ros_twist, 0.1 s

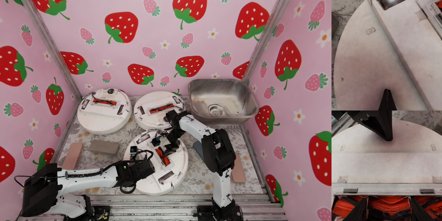R 268 -29 100, -36 57 -74, 85 52 -1, 63. L 195 85 74, 58 -1 -81, 6 -100 6, 0. Camera -132 -45 908, 65 -1 -76, -1 -100 1

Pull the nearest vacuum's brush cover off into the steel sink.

right_twist: {linear: {x: -0.001, y: -0.001, z: 0.085}, angular: {x: -0.05, y: 0.02, z: -0.01}}
right_gripper: {position: 0.043}
left_twist: {linear: {x: 0.000, y: -0.006, z: 0.000}, angular: {x: 0.00, y: 0.00, z: 0.00}}
left_gripper: {position: 0.000}
